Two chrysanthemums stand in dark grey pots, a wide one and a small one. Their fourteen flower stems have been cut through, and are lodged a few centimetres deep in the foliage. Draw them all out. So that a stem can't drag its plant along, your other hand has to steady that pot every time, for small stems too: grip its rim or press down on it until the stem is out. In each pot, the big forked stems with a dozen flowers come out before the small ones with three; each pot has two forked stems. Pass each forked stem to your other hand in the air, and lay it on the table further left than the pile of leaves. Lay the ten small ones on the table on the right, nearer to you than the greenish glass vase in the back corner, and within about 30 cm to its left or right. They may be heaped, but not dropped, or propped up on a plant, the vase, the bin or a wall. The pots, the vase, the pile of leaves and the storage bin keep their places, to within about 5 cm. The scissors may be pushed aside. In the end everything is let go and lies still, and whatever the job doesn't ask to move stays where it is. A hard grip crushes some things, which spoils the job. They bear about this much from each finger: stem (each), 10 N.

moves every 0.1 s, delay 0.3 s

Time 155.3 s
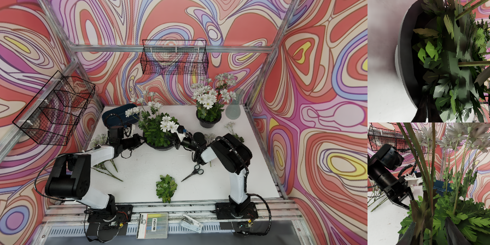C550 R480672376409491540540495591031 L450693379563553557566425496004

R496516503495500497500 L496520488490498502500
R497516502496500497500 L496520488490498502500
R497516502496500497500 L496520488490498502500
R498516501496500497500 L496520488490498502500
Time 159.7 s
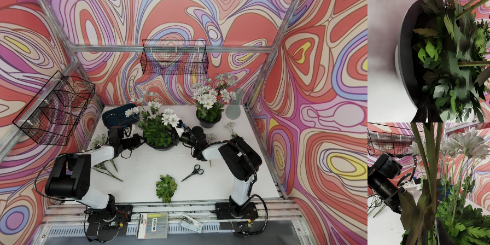C550 R479664376409496541542498591006 L450693379563553557566425496004

R500488500 L496520488490498502500
R500490500 L496520488490498502500
R500495500 L496520488490498502500
L496520488490498502500
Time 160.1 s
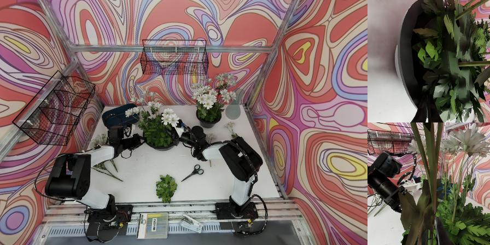C550 R479664376409497541542498591006 L450693379563553557566425496004

L496520488490498502500
L496520488490498502500
L496520488490498502500
R513507498497503496500 L496520488490498502500
R527514495494505491500 L496520488490498502500
R531517493492506489500 L496520488490498502500
R537525493490508486500 L496520488490498502500
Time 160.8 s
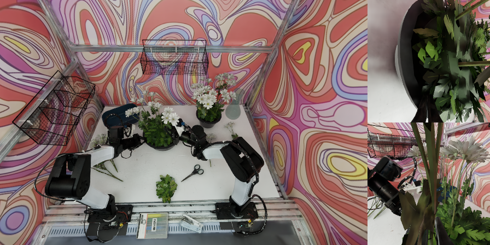C550 R479662376409496541542498591006 L450693379563553557566425496004

R538534493487509484500 L496520488490498502500
R535540494486508484500 L496520488490498502500
R537541494485509484500 L496520488490498502500
R539542494484510483500 L496520488490498502500
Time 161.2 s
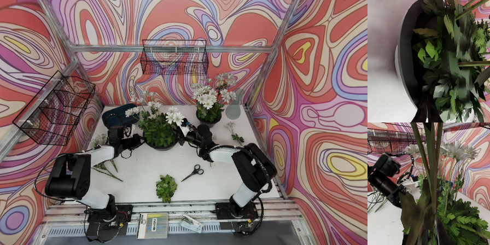C550 R488661374411504546546498589006 L450693379563553557566425496004

R537541492485510484500 L496520488490498502500
R539540492485510484500 L496520488490498502500
R541542491484510484500 L496520488490498502500
R539542491484510485500 L496520488490498502500
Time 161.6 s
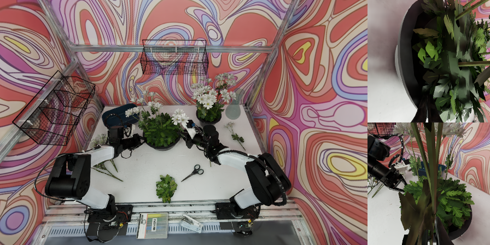C550 R499666373417520553554500584006 L450693379563553557566425496004

R540542489483510485500 L496520488490498502500
R541542488483510485500 L496520488490498502500
R540541489484510486500 L496520488490498502500
R541540488484510487500 L496520488490498502500
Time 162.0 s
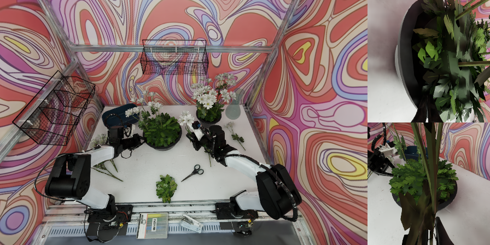C550 R511672372427535558562501578006 L450693379563553557566425496004

R543540487483511487500 L496520488490498502500
R540537487484510488500 L496520488490498502500
R541535487483511488500 L496520488490498502500
R542534487483511488500 L496520488490498502500
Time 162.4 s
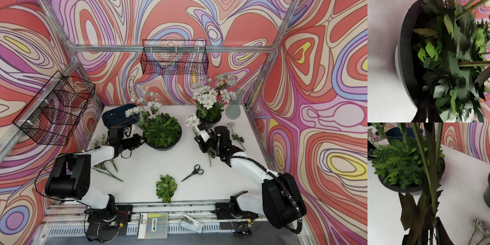C550 R524679370439551561572502569006 L450693379563553557566425496004

R539530489484510489500 L496520488490498502500
R540525491485511490500 L496520488490498502500
R541520492486512490500 L496520488490498502500
R537517493487511491500 L496520488490498502500
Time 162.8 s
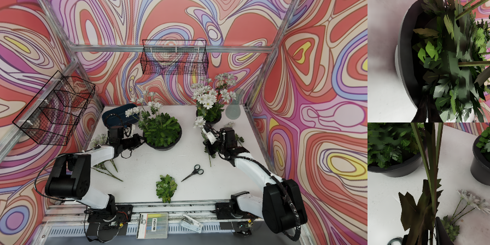C550 R536685368451563560579503561006 L450693379563553557566425496004

R539517493486511492500 L496520488490498502500
R541517493485511492500 L496520488490498502500
R538518493485511493500 L496520488490498502500
R538520492484511493500 L496520488490498502500
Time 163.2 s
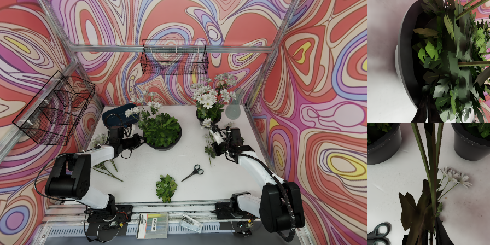C550 R548689367465574558587503550006 L450693379563553557566425496004

R540520490482511493500 L496520488490498502500
R537518491484510494500 L496520488490498502500
R539516491483511495500 L496520488490498502500
R540516489483511495500 L496520488490498502500
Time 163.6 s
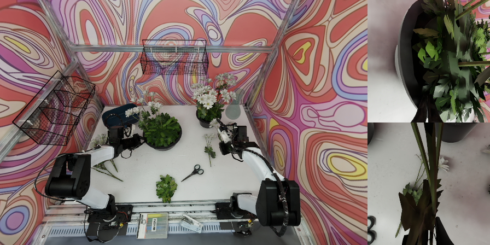C550 R561691368477581553593502537006 L450693379563553557566425496004

R536516490483511496500 L496520488490498502500
R538516489483511497500 L496520488490498502500
R539516488482511497500 L496520488490498502500
R536515488483511498500 L496520488490498502500
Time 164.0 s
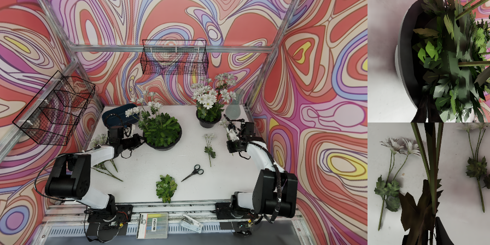C550 R576693368490589545598500522006 L450693379563553557566425496004

R537516488482511499500 L496520488490498502500
R536519487481511500500 L496520488490498502500
R532519487482510500500 L496520488490498502500
R519526487486506500500 L496520488490498502500
